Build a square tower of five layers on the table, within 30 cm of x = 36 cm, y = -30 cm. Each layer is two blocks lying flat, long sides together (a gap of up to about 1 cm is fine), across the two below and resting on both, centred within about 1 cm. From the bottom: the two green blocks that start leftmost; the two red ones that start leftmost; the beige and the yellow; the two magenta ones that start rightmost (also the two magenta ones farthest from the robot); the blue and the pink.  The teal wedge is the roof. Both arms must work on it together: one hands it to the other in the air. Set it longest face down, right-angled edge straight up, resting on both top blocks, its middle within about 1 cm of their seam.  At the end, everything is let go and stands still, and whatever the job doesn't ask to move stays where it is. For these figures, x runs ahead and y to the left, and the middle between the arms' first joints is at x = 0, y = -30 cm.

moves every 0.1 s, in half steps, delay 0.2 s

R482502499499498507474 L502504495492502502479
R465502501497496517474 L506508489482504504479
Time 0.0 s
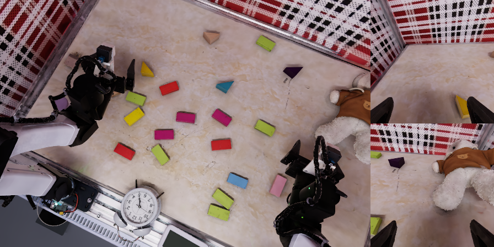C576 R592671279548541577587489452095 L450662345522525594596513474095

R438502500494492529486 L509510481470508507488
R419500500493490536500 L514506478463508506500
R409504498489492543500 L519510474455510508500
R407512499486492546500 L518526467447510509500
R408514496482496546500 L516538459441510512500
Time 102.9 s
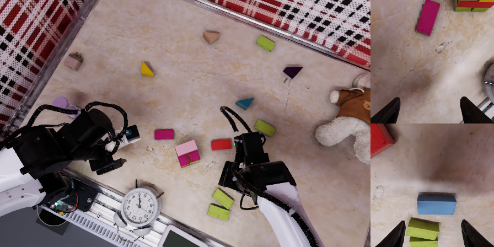C576 R538685256500600493594497465073 L455674279537592511533499406077

R507510501505504502500
R507506501505504502500
R505502502505504502500
R506502499
R506500499
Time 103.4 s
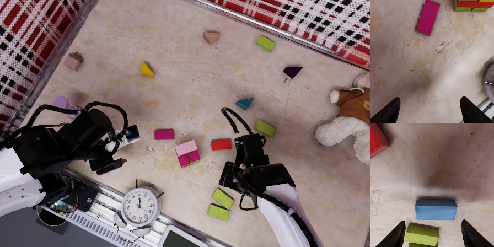C576 R538687256500600495593498464073 L455674279537592511533499406077

R506498499
R506496499
R506498499
R504496500
R501494502
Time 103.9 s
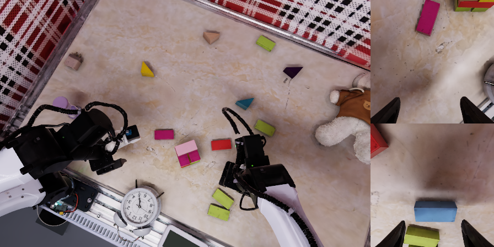C576 R539687256500600495593498463073 L455674279537592511533499406077

R499492503
R498494501
hold
hold
hold
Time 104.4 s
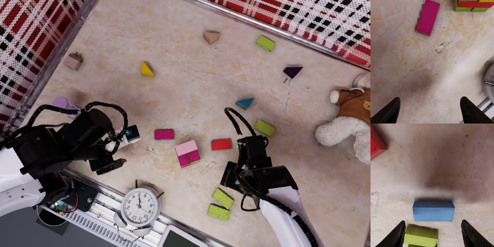C576 R539686256500600496593499463073 L455674279537592511533499406077

hold
R500520500
R500538500
R500542500
R500538504
R501528506
R500518504
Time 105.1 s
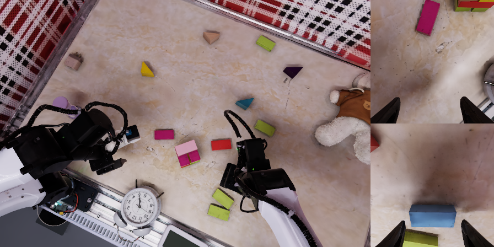C576 R539690256499600497593499463073 L455674279537592511533499406077

R500514500
R501514497
R501512497
R500512496
R500510496496500500478
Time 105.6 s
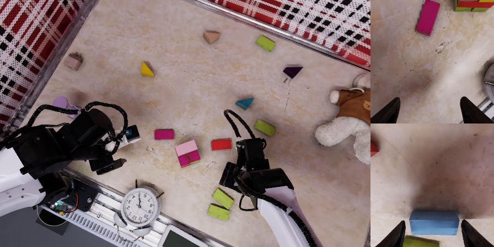C576 R539691257499600498593500462073 L455674279537592511533499406077

R499506498498500501478
R500502500498500501488
R500502500498500501493
R500502500498500501493
R500502500498500501493
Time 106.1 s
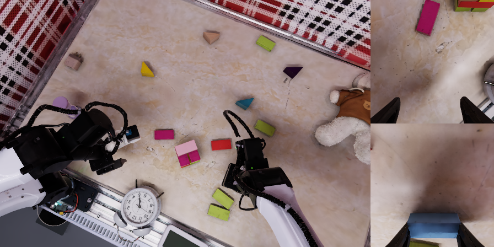C576 R539692256499600497593500462057 L455674279537592511533499406077

R500456500
R500410500
R481406507500488500490
R464418512504478498490
R442444509502464499504
R427458510497452499500
R422456517499448498500
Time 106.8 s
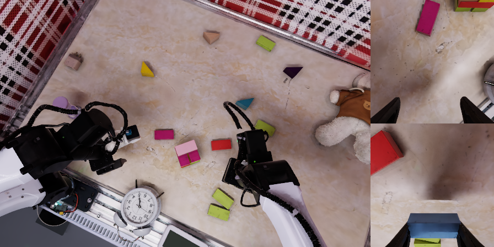C576 R535682259499600497595500468057 L455674279537592511533499406077

R424454522499448498490
R425450519499448498490
R429448518499448498504
R428450516498448496500
R433454511497450497500
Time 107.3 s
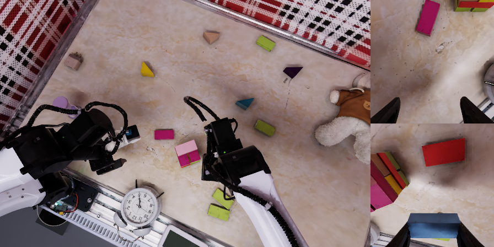C576 R519674265499600498600501499057 L455674279537592511533499406077

R452464505497462497490
R461472501497466497490
R466476498498468496504
R461478502498468496500
R463480502501472497490
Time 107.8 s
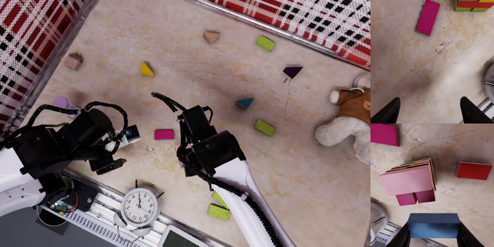C576 R509670269500600497598501521057 L455674279537592511533499406077

R476482500499480498490
R487492495499486498504
R491498495501490497500
R494504496501492497490
R494508496502492499490
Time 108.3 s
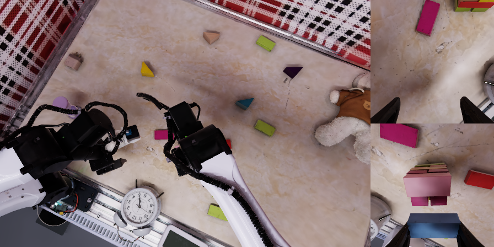C576 R504669270501600496595500531057 L455674279537592511533499406077

R494512496502492499504
R494514496502492499500
R492508497502494499490
R491502500502494499490
R492498497502494499504
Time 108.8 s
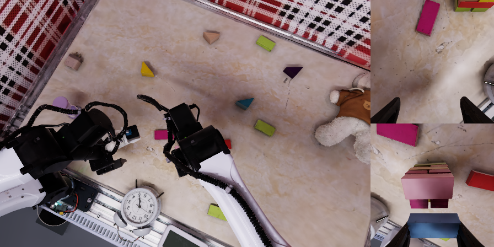C576 R504671269501600496595500532057 L455674279537592511533499406077

R492498497502494499500
R492496497504494498490
R492494497504494498490
R495494498503496501504
R500496500
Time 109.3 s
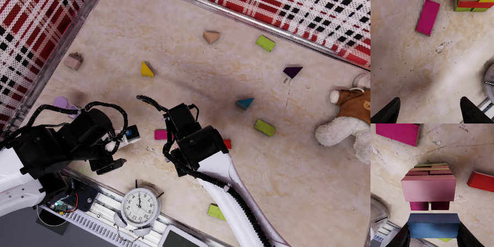C576 R503672269501600496594500533057 L455674279537592511533499406077

R503496501502500499490
R503494501
R503494501502500499504
R502494499
R502494499501500502490
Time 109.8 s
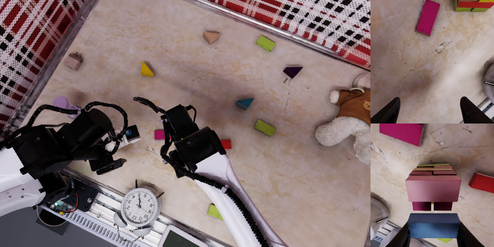C576 R503672269502600496594500534057 L455674279537592511533499406077

R500494500
R500494500501500502504
R500494500
R500494500501500502490
R498508501
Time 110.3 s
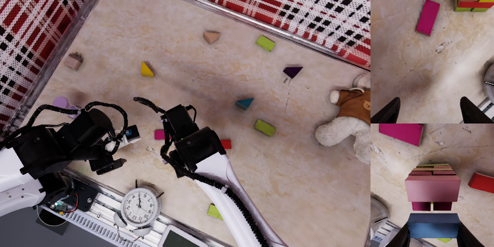C576 R503672269502600496594500534057 L455674279537592511533499406077

R496520502500500500504
R496522502
R495518504502502499490
R493514514
R493512523500502500504
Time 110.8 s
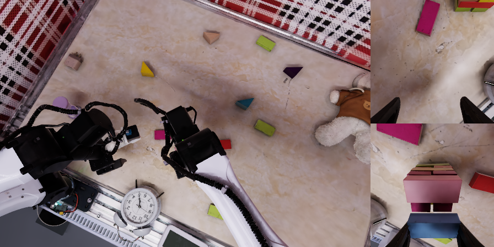C576 R503673269502600496594500535057 L455674279537592511533499406077

R492510521
R491512519500500500490
R496522511
R497528508497500497504
R497530508
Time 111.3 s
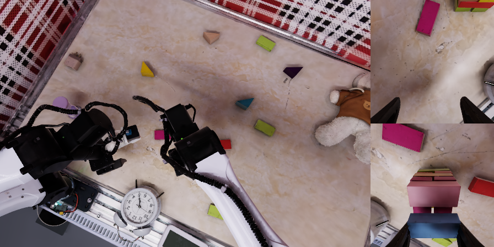C576 R502673271501600498594500535057 L455674279537592511533499406078

R496532506495500498490
R498532505
R500530504495502498504
R499528503495500498521
R499526503495500498520
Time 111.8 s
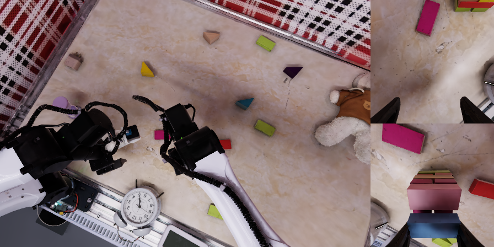C576 R502673271501600499594500535057 L455674279537592511533499406078

R498526501495500498514
R498526501
R500524500
R500516500
R500474500
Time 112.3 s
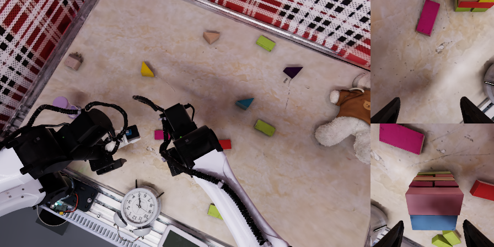C576 R502676272501600497594500535077 L455674279537592511533499406078

R500436500
R513428514503502501500
R527434525503504503500
R549458535503506503500
R560472545504506505500
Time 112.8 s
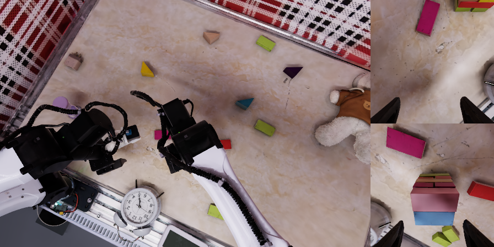C576 R502670274501600499594500534077 L455674279537592511533499406078

R560480554509504505500
R556484560510502507500
R552492564512500508500
R550496569512500508500
R550500569515502508500
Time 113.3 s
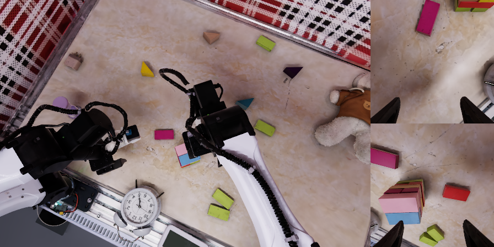C576 R516668284499600501596500529077 L455674279537592511533499406078

R548502575515502508500
R548504575517502508500
R547506577519500507500
R549506577519500507500
R549504577519500507500
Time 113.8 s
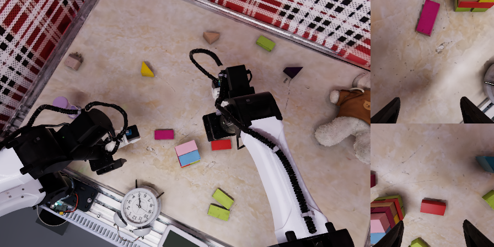C576 R527671296497600507597502525077 L455674279537592511533499406078

R549502581520502504500
R550504580520502504500
R550504578521502503500
R548502575519502502500
R531496558517500503500
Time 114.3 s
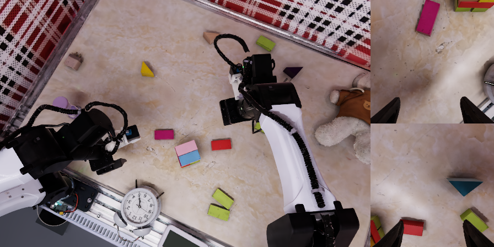C576 R539675308496599515598501522077 L455674279537592511533499406078

R524498553516500501500
R518500544514500502500
R518504544512500503500
R520504544512500503500
R516498534510500502500
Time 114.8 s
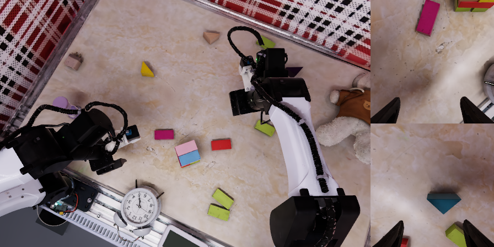C576 R545678316496598520598500521077 L455674279537592511533499406078

R508496527510500502500
R500496524510500502500
R499502521510500502500
R499508518508500503500
R499516512
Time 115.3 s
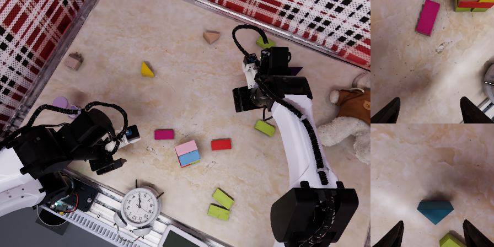C576 R547680319496597523598499520077 L455674279537592511533499406078

R500514509
R500510509
R500504509
R500502509
R499502507
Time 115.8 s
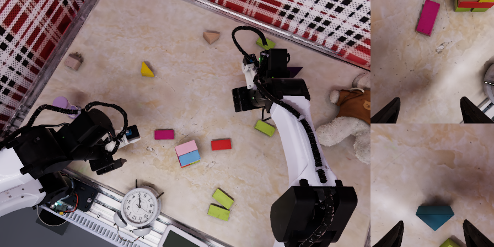C576 R547682319496597524598499520077 L455674279537592511533499406078

R501504506
R500504504
R502504504
hold
hold
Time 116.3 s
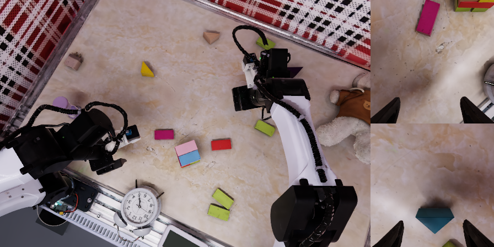C576 R547682320495597525598500520077 L455674279537592511533499406078

hold
hold
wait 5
R501502502 L508494498505506502472
R503506501 L518490496510514507472
R503518501 L531482496518524511484
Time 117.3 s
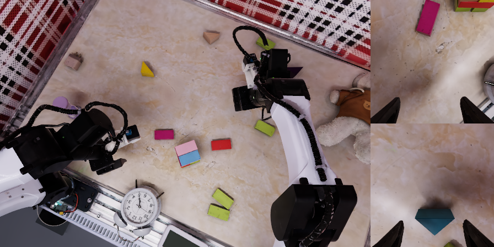C576 R547683320495597525598500520077 L455674279537592512533499405066

R502530499 L539476498523532516500
R501542497 L539474499526534519500
R501548497 L538474500529536520500
R502540499 L536474501531536519500
R500530500 L534476502532538521500
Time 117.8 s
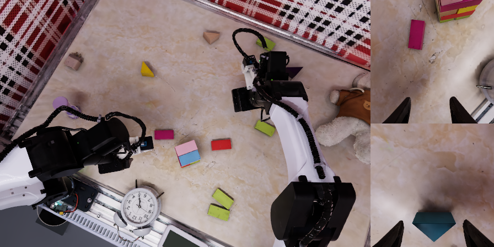C576 R547687320495597525598500520077 L465669277533593515511512401051

R501516502 L532476503532538522500
R501510502 L532476503533538524500
R500508500 L532476503533538524500
R500508496 L532476503533540524500
R500508496 L532476503533540524500
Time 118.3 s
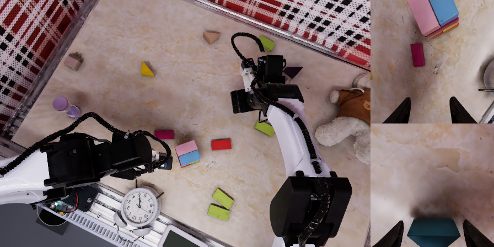C576 R547690321495597526598500520077 L475663275529593524484529406051

R500508496 L532474503533540524500
R500508496497500499475 L532474503533540524500
R500506496498500501475 L533474505533540524500
R500474496498500501486 L529478504532536522500
R500444496 L524482504530534521500
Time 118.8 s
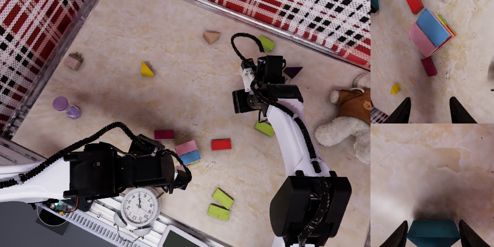C576 R547690321495597525598500520057 L484657274526590534457542420051

R500416496 L520484504527530520500
R487412491499506507500 L524480504530532521500
R473422480496512515506 L531476501532536522500
R455438459489518525500 L538476500535538523500
R443436454488526532500 L538476500536540525500
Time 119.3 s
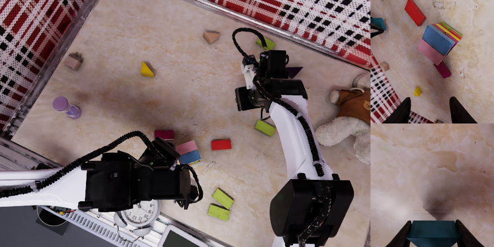C576 R547686319493597522598502519057 L492653273527587542438549439051

R435428451488530536500 L530478504535534523500
R427424448486532537500 L524480504532530521500
R420422447483532539500 L510488507523520516500
R417424444480532538500 L501496506515512513500
R418426441476534538500 L496500506510506508500
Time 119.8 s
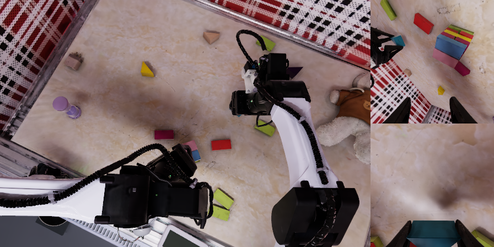C576 R538681311478597514598522501057 L500649271529581551423551462051

R421426440473534537500 L495502504508502507500
R421424440472534535500 L497502503505502506500
R422426437469534534500 L496504502505500506500
R421424435467534533500 L496504502504500505500
R423424434466534531500 L496502500
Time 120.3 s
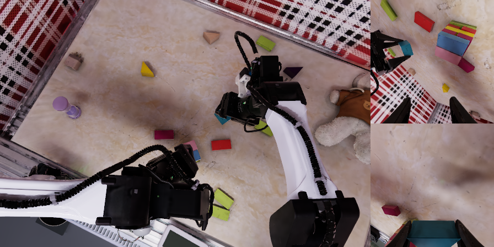C576 R526675303461592504589539477057 L500649272527581552421550465051

R423426434463532530500
R424426432461532529500
R425426433460532527500
R429428434459530526500
R444434446469524519500
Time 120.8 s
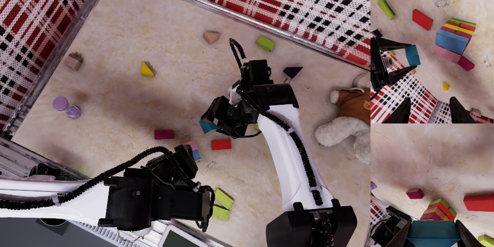C576 R514670294446584493575544452057 L499649272526580554420549466051

R450440450473520517500
R457446454474518514500
R457448456475516514500
R462450460479514512500
R469452466485510509500
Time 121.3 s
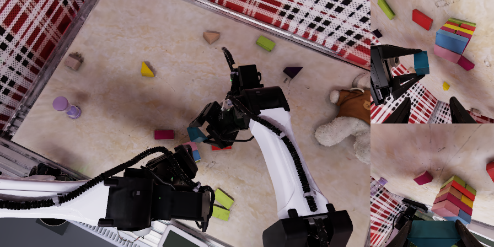C576 R506666288438577486564540435057 L499649272526580554420549466051

R474454468486508509500
R475458470488508508500
R474462468488508508500
R474464468488506508500
R472462473493506508500
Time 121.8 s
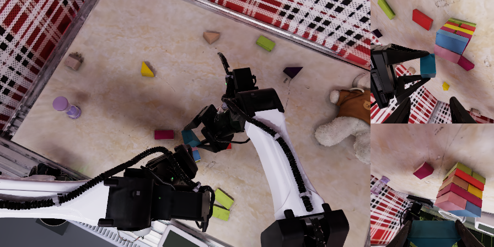C576 R503667285434573482559535427057 L499649272526580554420549466051

R478460481496504506500
R482458484500504504500
R486456489
R488456488
R488458488
